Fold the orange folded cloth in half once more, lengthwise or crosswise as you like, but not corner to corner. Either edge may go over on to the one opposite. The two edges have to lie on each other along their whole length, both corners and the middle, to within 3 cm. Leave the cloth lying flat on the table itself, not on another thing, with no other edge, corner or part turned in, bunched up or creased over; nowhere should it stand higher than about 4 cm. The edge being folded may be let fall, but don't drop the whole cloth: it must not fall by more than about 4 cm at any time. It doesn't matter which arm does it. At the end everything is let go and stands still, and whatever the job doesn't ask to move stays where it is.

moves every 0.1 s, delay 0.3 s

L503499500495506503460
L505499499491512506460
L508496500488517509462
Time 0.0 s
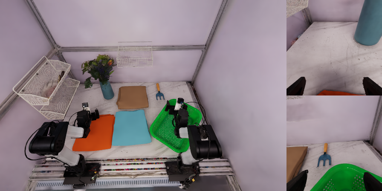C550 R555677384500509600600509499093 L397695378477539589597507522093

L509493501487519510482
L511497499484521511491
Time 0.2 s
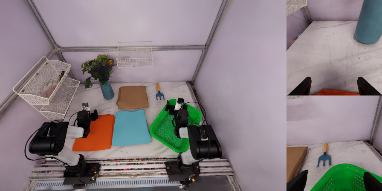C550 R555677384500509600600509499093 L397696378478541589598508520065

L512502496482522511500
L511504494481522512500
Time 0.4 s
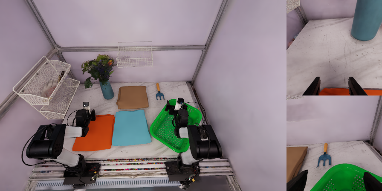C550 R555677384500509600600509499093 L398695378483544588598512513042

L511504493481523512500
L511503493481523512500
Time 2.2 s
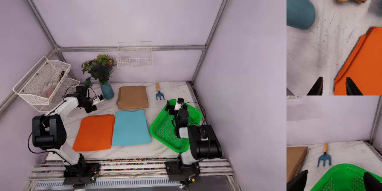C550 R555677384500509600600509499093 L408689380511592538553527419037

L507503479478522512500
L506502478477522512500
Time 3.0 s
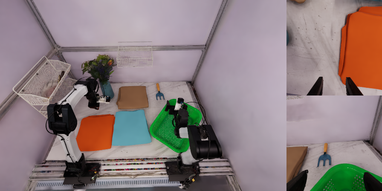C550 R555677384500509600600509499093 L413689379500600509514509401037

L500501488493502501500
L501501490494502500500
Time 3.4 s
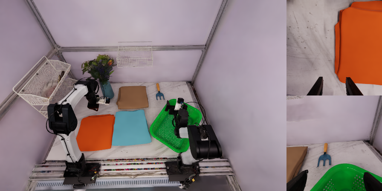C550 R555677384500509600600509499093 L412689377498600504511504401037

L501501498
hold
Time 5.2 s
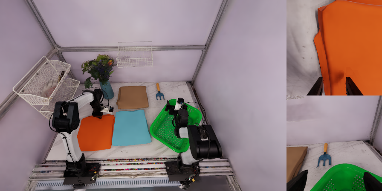C550 R555677384500509600600509499093 L415709372498600498508499400037

L499513501
L499514500
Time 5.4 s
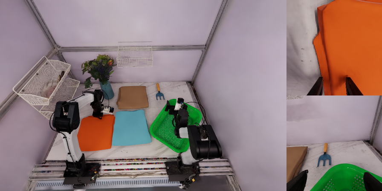C550 R555677384500509600600509499093 L415711372498600499508499400037

L499514500501498500473
L499513500501498500473
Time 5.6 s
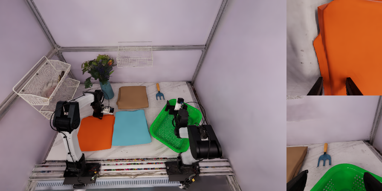C550 R555677384500509600600509499093 L415712373498600499508499400037

L499513504503498500486
L499514499
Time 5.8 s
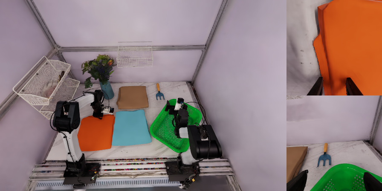C550 R555677384500509600600509499093 L415712372498600498508498400031

L499514498
L499514497
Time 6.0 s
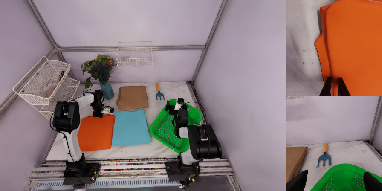C550 R555677384500509600600509499093 L415712373498600500508500400011

L499513497499498500490
L499513497499498500490
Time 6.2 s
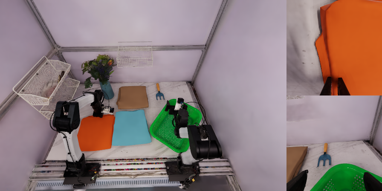C550 R555677384500509600600509499093 L415712373498600500508500400011

L499513497499498500492
L499514498500498500492
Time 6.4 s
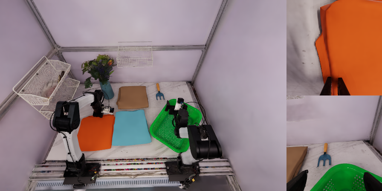C550 R555677384500509600600509499093 L415712373498600500508501400010

L499514498500499500492
L499514498
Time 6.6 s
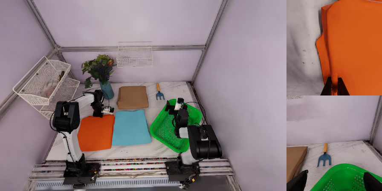C550 R555677384500509600600509499093 L415712373498600500509501400010

L499513497
L499513497
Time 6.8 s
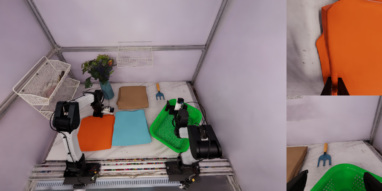C550 R555677384500509600600509499093 L415712373498600500509501400009

L499514497
L499514497
L499513497
L499513497
L499513497
L499513497
L499513497
L499513497
L499513497
L499513497
L499491499
L500469502
L500451501
L500439500
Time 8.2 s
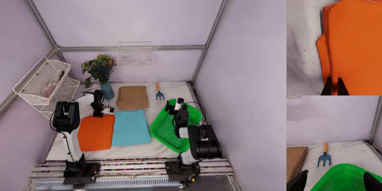C550 R555677384500509600600509499093 L415712373498600500509501400009

L500436492
L500431486
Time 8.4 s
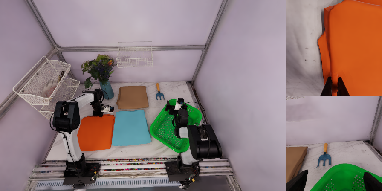C550 R555677384500509600600509499093 L415709374498600500509500400009

L500431479
L500435474501501500492
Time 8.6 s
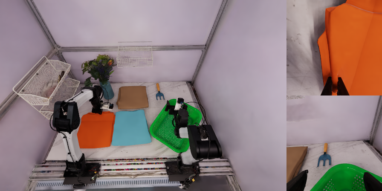C550 R555677384500509600600509499093 L415701375498600499509500400009

L500450463
L500462457500502500492
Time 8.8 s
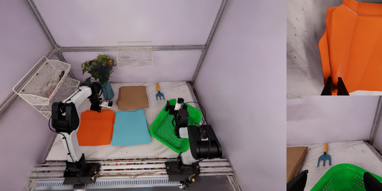C550 R555677384500509600600509499093 L415693375498600499509499400009

L498476452501503500492
L495485449
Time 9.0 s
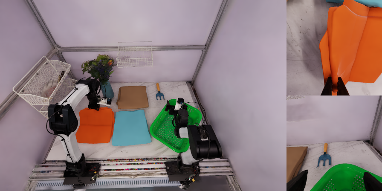C550 R555677384500509600600509499093 L416684372498600499509500400009

L494494450504503500492
L493500454508503500492
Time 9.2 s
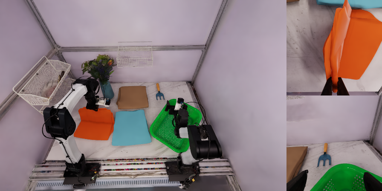C550 R555677384500509600600509499093 L416679366498600499507499400009

L495500471509502500492
L496503477515502500492
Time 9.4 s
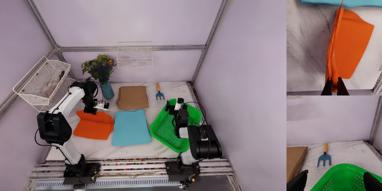C550 R555677384500509600600509499093 L415678357498600498506498400009

L496508479520502500492
L496509479519502500492
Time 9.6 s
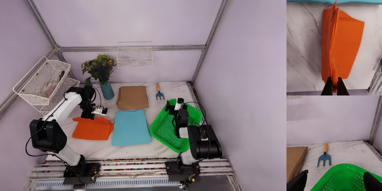C550 R555677384500509600600509499093 L414679348498600498505498400009

L495508482522502500492
L495510485524502501492
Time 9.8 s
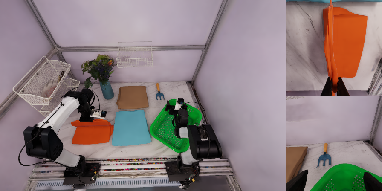C550 R555677384500509600600509499093 L414681343499600503504503400009

L495512486520501501492
L495513486519501501492
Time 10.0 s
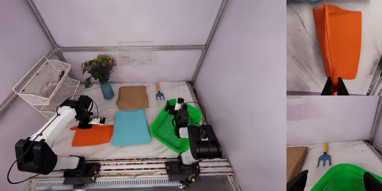C550 R555677384500509600600509499093 L413683337499600510502510401009

L494514487518501500492
L495515487515501501492
